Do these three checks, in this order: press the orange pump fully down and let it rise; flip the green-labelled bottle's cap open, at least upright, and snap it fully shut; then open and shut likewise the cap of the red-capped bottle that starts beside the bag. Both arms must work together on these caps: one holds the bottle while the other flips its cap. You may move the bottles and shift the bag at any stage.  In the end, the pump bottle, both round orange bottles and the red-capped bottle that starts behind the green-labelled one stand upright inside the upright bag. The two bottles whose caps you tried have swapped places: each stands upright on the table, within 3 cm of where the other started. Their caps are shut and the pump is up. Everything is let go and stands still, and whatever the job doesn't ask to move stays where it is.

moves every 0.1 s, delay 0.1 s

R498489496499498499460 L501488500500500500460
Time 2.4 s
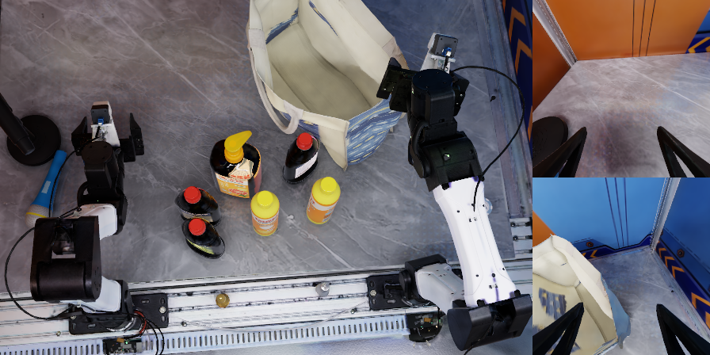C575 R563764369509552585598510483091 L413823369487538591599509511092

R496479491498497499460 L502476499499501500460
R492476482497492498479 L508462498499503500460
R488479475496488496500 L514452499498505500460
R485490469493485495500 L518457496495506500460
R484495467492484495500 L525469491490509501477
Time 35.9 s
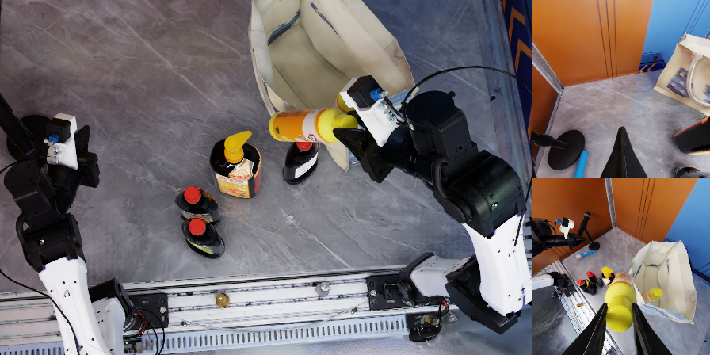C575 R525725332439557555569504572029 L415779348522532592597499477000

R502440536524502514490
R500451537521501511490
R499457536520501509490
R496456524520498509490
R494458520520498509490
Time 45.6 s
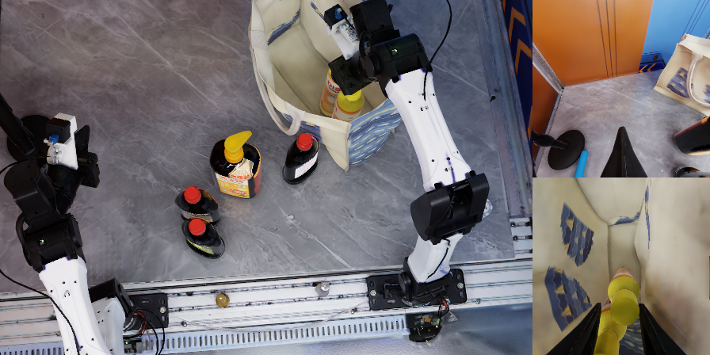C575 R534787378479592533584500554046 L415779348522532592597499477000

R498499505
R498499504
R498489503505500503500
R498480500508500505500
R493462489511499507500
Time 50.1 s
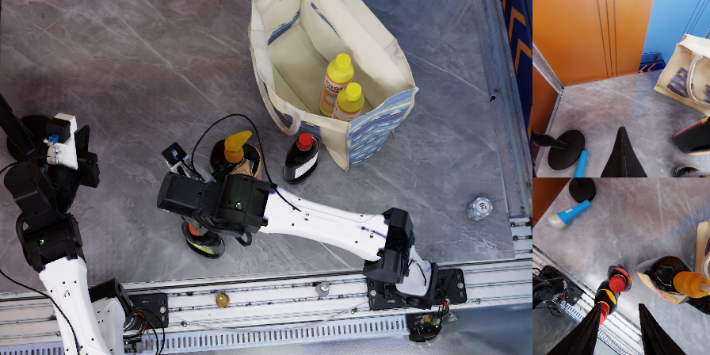C575 R465785316472590533577500564046 L415779348522532592597499477000

R495506502
R497505502
R499502502
R500502502
R501502501502501499500
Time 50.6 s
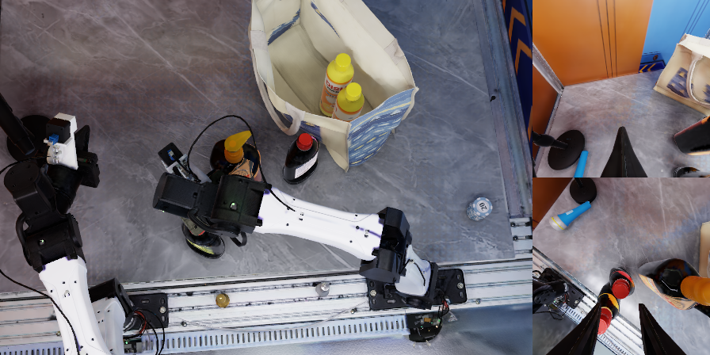C575 R463786317471590534577501564046 L415779348522532592597499477000

R501502501502501498500
R502502501502501498500
R502502501502501498500
R503500502
R503500502
R503500501
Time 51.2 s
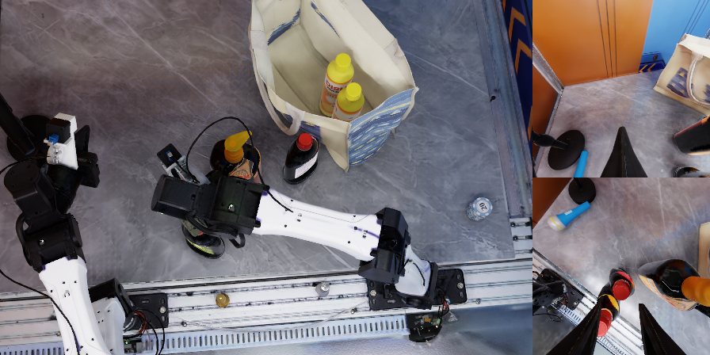C575 R463786317472589535578500563046 L415779348522532592597499477000

R502500500
R502500500
hold
hold
hold
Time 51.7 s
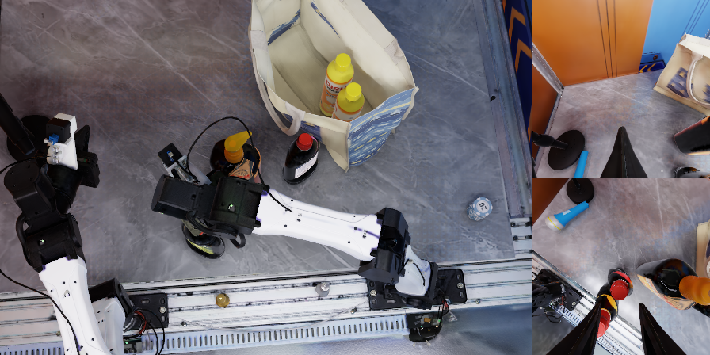C575 R464786317473589535578499563046 L415779348522532592597499477000

hold
hold
R497509502497500498500
R495517504494500496500
R493521506492500494500
R494518504492500495500
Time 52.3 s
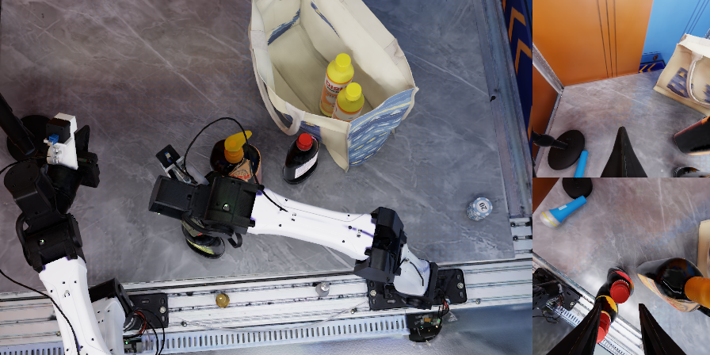C575 R462791317477592533578497563046 L415779348522532592597499477000

R497512505494500498500
R499507503496500500500
R498505502497499501500
R497508502
R497510503
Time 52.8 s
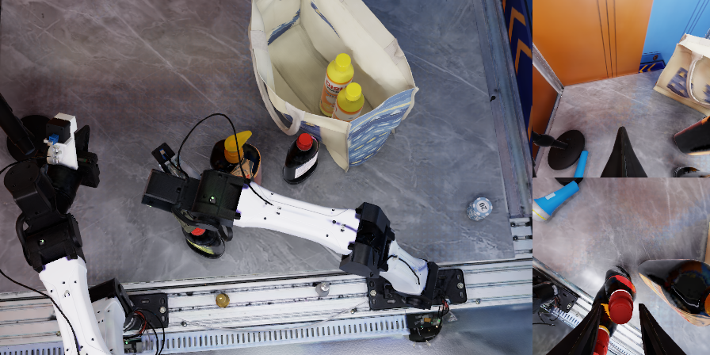C575 R462795318480594529578497562046 L415779348522532592597499477000

R496508504
R496506504
R495506504
R496506503
R496503503
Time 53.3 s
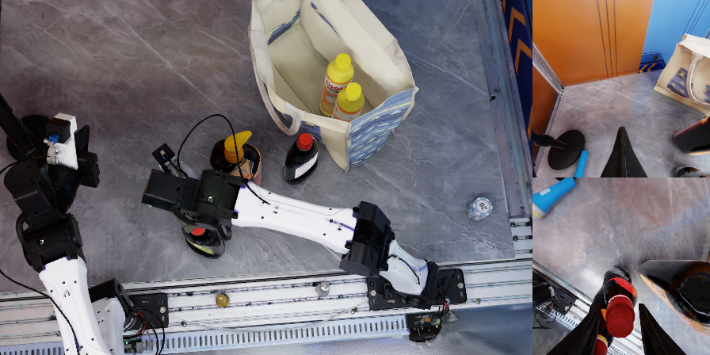C575 R461798319481594529578497562046 L415779348522532592597499477000

R497501502
R498501502
R498501502
R498501502
R498501502
hold
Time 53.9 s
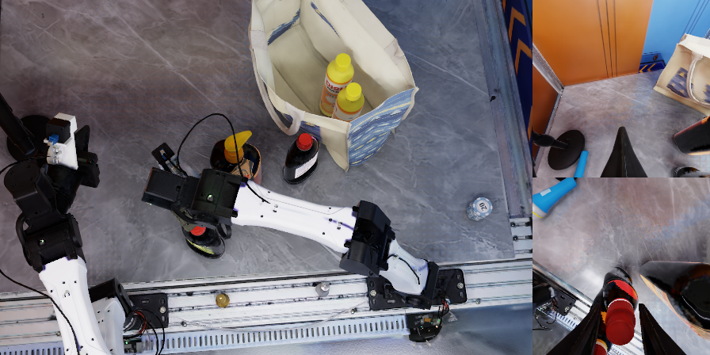C575 R461798320480594528578498563046 L415779348522532592597499477000

hold
hold
hold
R500499500500500500460
R500499500500500500460
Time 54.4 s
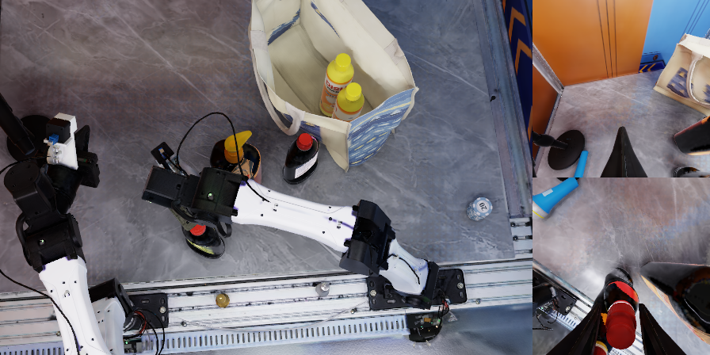C575 R461799320479594528578499563027 L415779348522532592597499477000

R500499500500500500474
R500499500500500500476
R500499500500500500477
R500499500500500500477
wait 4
R497483503502500503490
R493467506504500507490
R490445510509500512490
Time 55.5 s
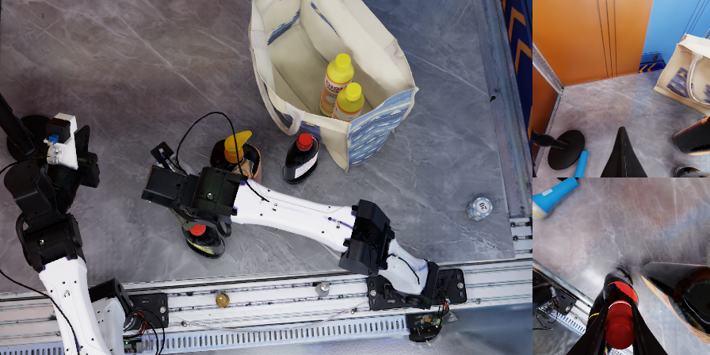C575 R460798320480594527577498563024 L415779348522532592597499477000

R487424515513500518490
R487415521517500523490
R489417527521501526490
R499421531522501526490
R502429525519502522490
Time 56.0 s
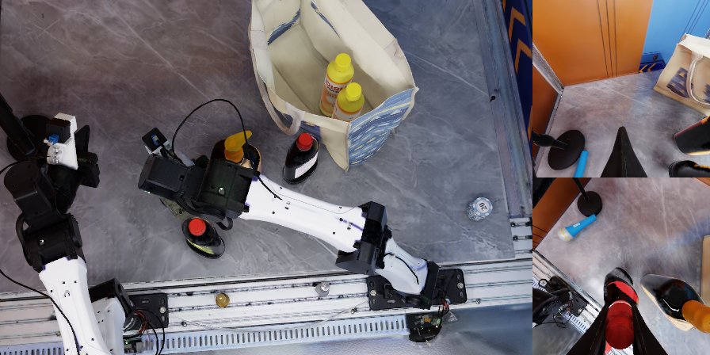C575 R457783324467587535575502566024 L415779348522532592597499477000

R503412527521502528490
R497419522519502527490
R505410524521501528490
R504421520518502524490
R512411524520502525490
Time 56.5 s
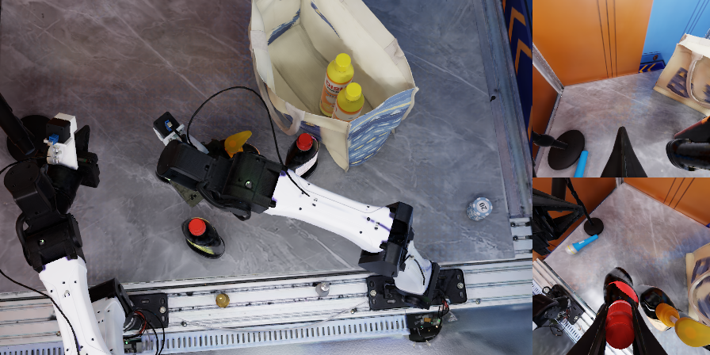C575 R461770330457579544574503567024 L415779348522532592597499477000

R508421520518503523490
R504429515515502522490
R514420517518503522490
R510427514516502521490
R522412520519503523490
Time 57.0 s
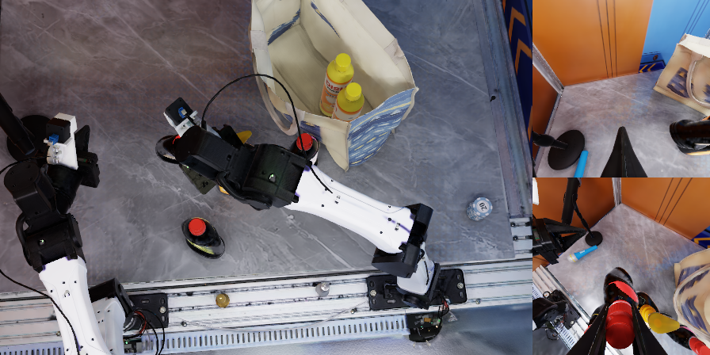C575 R465762334453573549573501568024 L415779348522532592597499477000

R517417517517503523490
R511425513516503522490
R517419514517502522490
R512425511516502521490
R509428510515502521490
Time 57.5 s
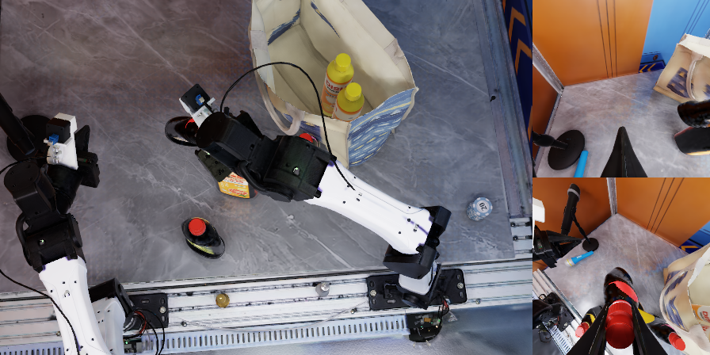C575 R471755338452569554574499568024 L415779348522532592597499477000

R519415512517502522490
R517418509517502522490
R515422507516502522490
R522419509517502521490
R517426507516502521490
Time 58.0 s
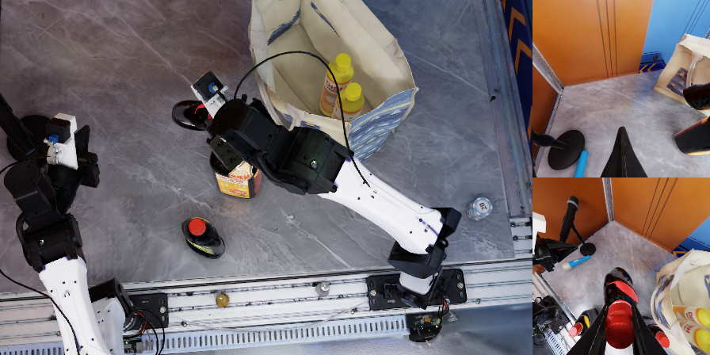C575 R476748341450565557574497568024 L415779348522532592597499477000

R526420512517503520490
R522424509516502520490
R516427504515501520490
R523424506516501520490
R518429503515501519490
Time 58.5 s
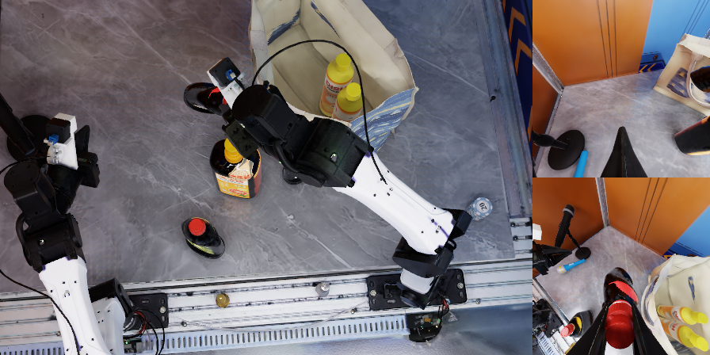C575 R481743345451563560575495566024 L415779348522532592597499477000

R529422508517501519490
R525425506517501519490
R519429502516501519490
R523429503517501518490
R531428507518500518490
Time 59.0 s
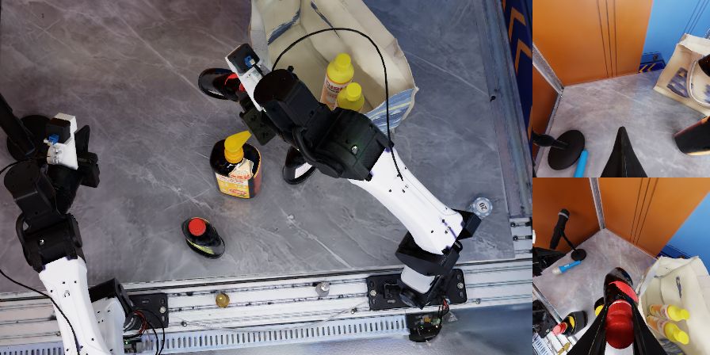C575 R488739349452561563576493565024 L415779348522532592597499477000

R527430506517500518490
R525431504518501518490
R526433504518500516490
R531435508517499515490
R530437509517500515490
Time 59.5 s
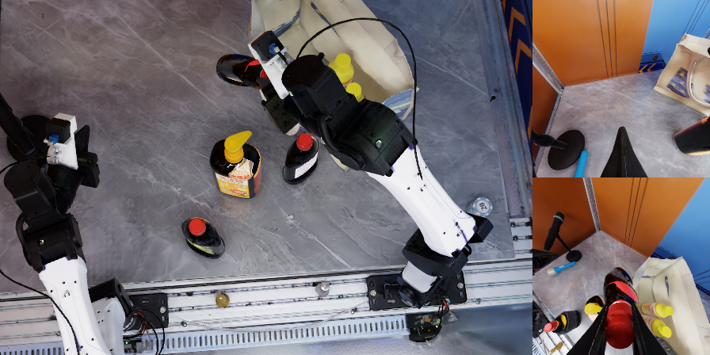C575 R498735354452560563576493565024 L415779348522532592597499477000

R535440513517501513490
R533444513517499512490
R526445508517497513490
R523450509516497512490
R518454507516497511490
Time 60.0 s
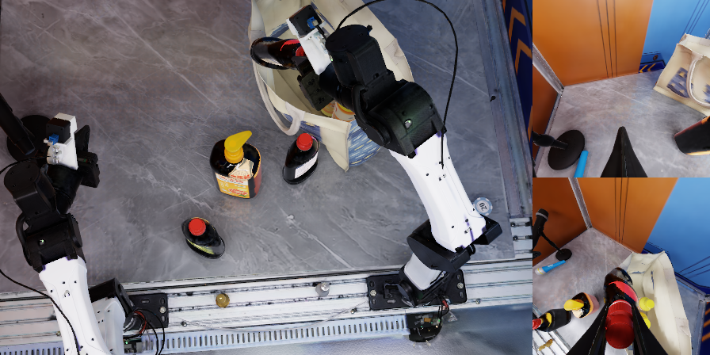C575 R513735363457562566579492560024 L415779348522532592597499477000

R514458506515496511490
R510459505515496510490
R506459505515496510490
R502458504515496510490
R499460504515496510490
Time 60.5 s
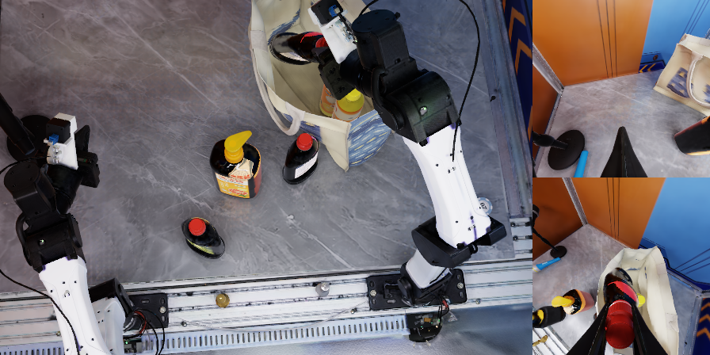C575 R519737366457565563579493561024 L415779348522532592597499477000

R497461505515497510490
R497463507515497509490
R497464508515497509490
R497466509514497509490
R496466510514498509490
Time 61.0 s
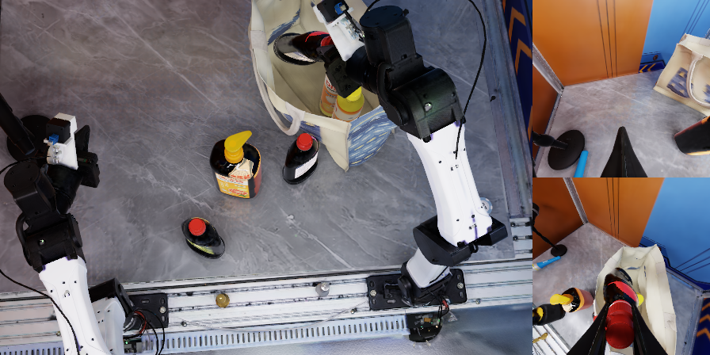C575 R521738367457566562579494561024 L415779348522532592597499477000

R494464508515497509490
R492464507515497509490
R491464507515497509490
R492463507515497509490
R492462507515498509490
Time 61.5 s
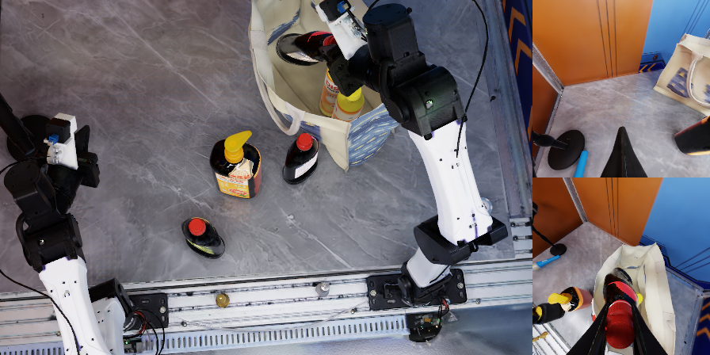C575 R522739367457566561579494562024 L415779348522532592597499477000

R492462507515498509490
R492463507515498509490
R493463508515499508490
R494464508515499508490
R496467506514500507490
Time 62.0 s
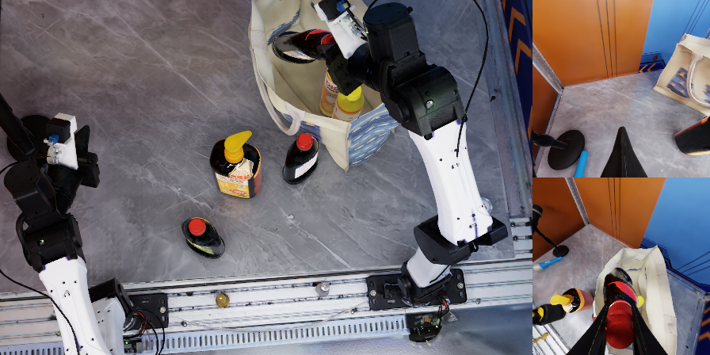C575 R520736368453562563578494563024 L415779348522532592597499477000

R497473505511500506490
R498479503509500504490
R498486503506500503490
R499493503503500501490
R499498502
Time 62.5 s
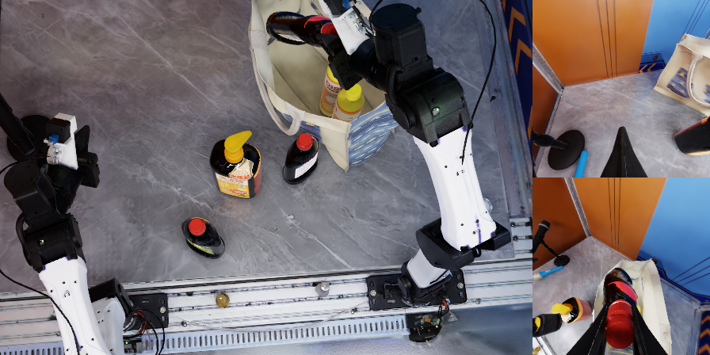C575 R520730369451554568578492562024 L415779348522532592597499477000

hold
R499502502
R499503502
R500503502
R499505502
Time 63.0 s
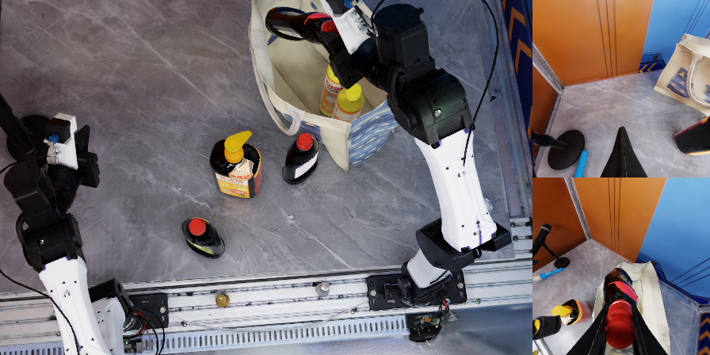C575 R520728368450552569578492562024 L415779348522532592597499477000

R499506502
R499506502
R500506503
R500506502
R500505501
R501503499
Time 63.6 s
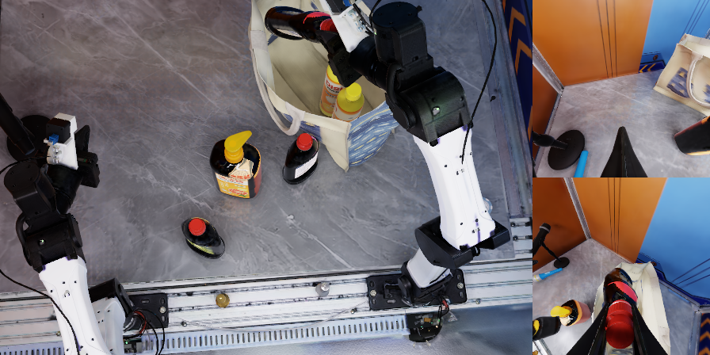C575 R519729369451553569578492562024 L415779348522532592597499477000

R501503499
R501502499
R503513508497500498490
R506524518494500496490
R504536525492499494490
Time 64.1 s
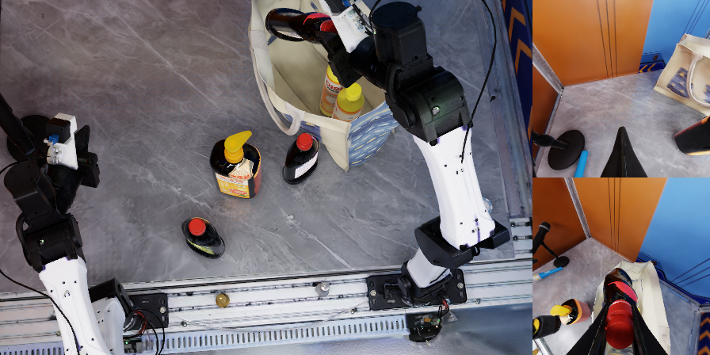C575 R520730370451554568578492562024 L415779348522532592597499477000

R502547529489499493490
R498548526489498493490
R495546522489497494490
R494543519489496494490
R494541517489496495490
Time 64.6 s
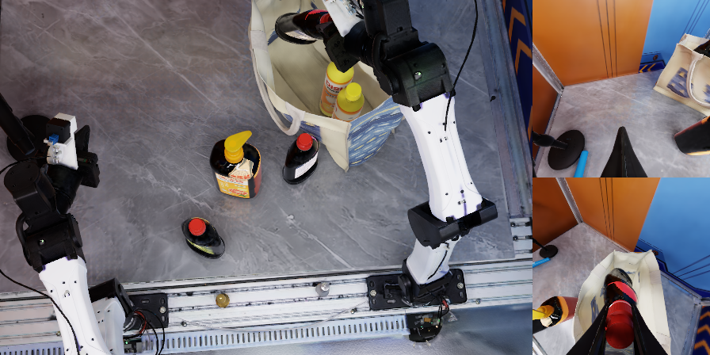C575 R521746381457567561577492563024 L415779348522532592597499477000

R495543516488496495490
R496542513488496495490
R497538510489497495490
R497539507488496495490
R498541505487496494490
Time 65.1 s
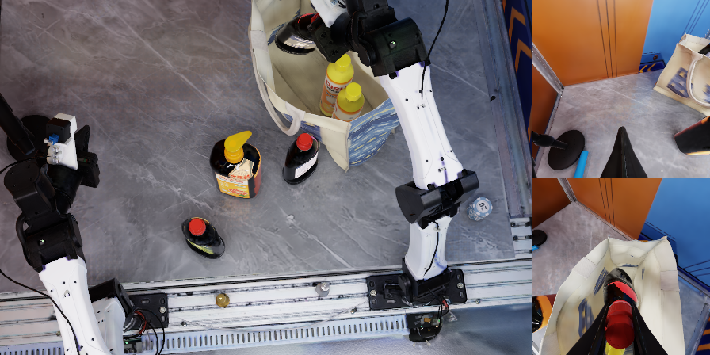C575 R519763390461577551575494566024 L415779348522532592597499477000

R499542503487496494490
R501546500486497493490
R503548498485497493490
R505548496484498492490
R506549494484498492490
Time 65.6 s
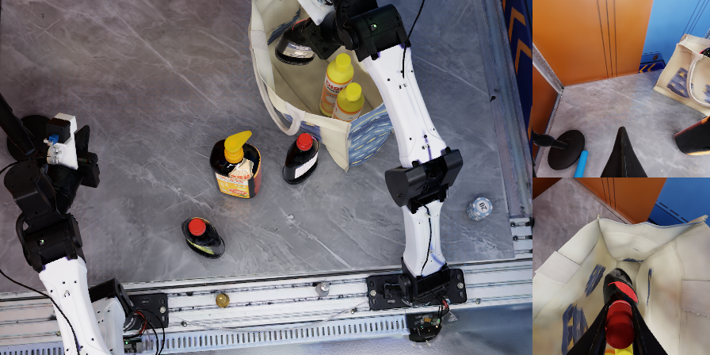C575 R517778395465584542572495569024 L415779348522532592597499477000

R507546491484499491490
R508538488486499492490
R509533486487500492490
R508529485487499493490
R508527484487500494490
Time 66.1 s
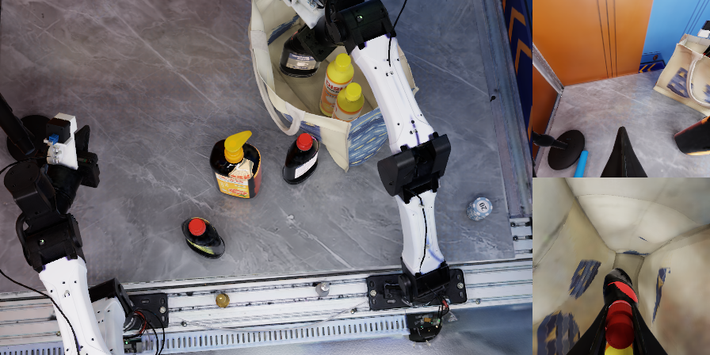C575 R517788397470589535571496570024 L415779348522532592597499477000

R507528483487500494490
R507525482487500494490
R507523482488500494490
R507524482487500494490
R508525481487500493490
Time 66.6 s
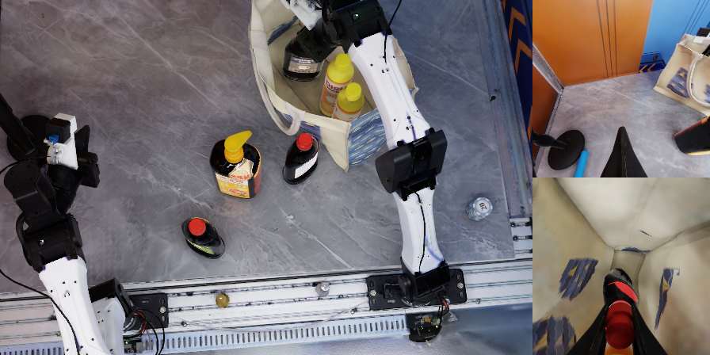C575 R518793398473591533571496570024 L415779348522532592597499477000

R508523481487500494490
R508518481489500495490
R508514480489500495490
R507513480490499496490
R507513480490499496490
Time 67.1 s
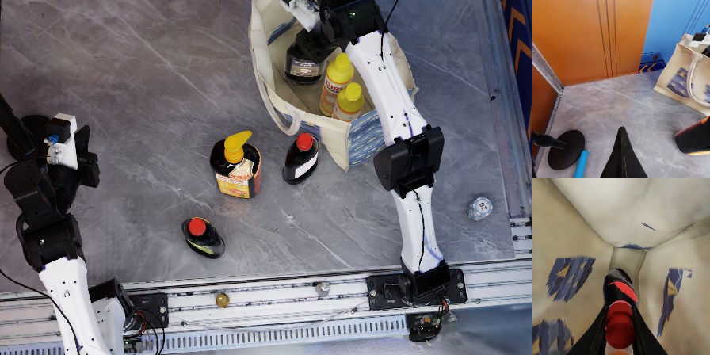C575 R518795398474592531571496570024 L415779348522532592597499477000

R507513480489500496490
R507513480489500496490
R507512481490500496490
R506511483491500497490
R504509487493500497490
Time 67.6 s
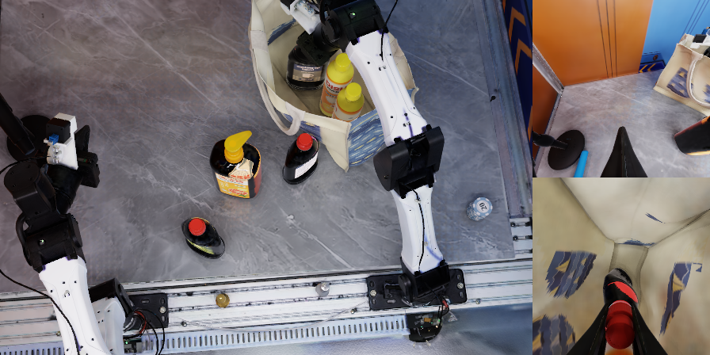C575 R519796395476593527571498570024 L415779348522532592597499477000

R503508490495500498490
R502505494496500499490
R501504496
R501504496
R501504496
R501504496
R501504496
R501504496
R500503497
R500503498
R500503498
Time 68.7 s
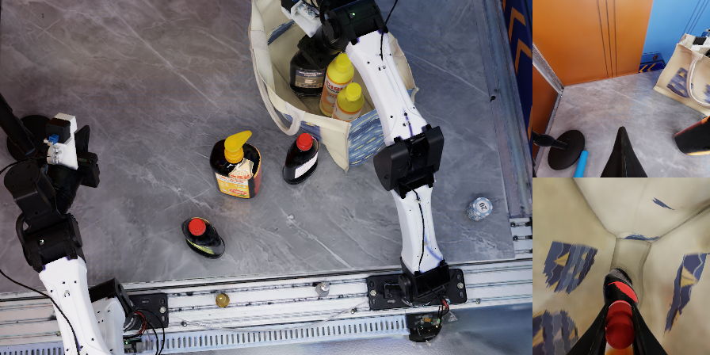C575 R519797394477594524571499570024 L415779348522532592597499477000

R500503498
R500503498
R500503498
R500503498
R500503498
R500503498499500500516
R500503498499500500516
R500503498499500500514
R501501502
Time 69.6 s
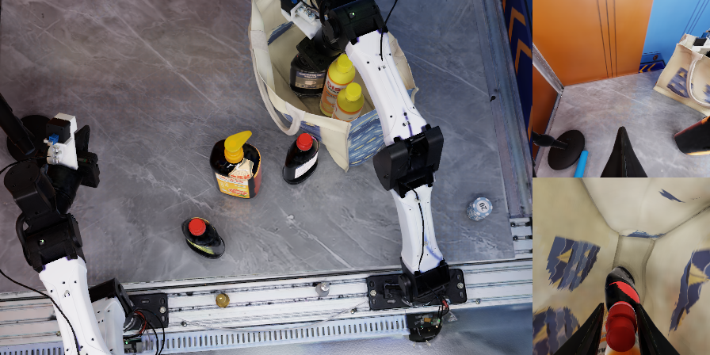C575 R519798392476595522571502571039 L415779348522532592597499477000

R501501503
R501501503
R501501503
R501500502
R502488501504501502500
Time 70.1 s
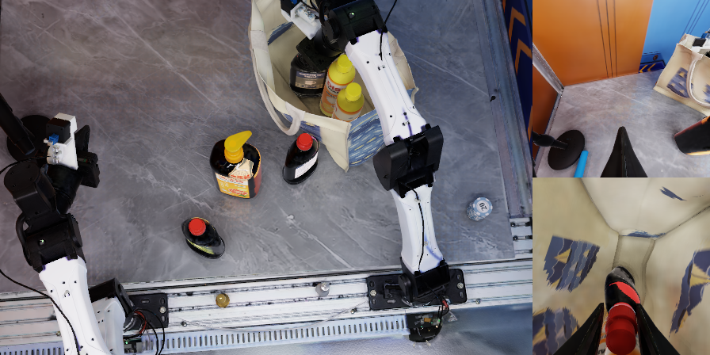C575 R519798392477595522571501571039 L415779348522532592597499477000

R503477500507501505500
R507456493510504508500
R510434486511507510500
R507419477512510509500
R504431483511508508500
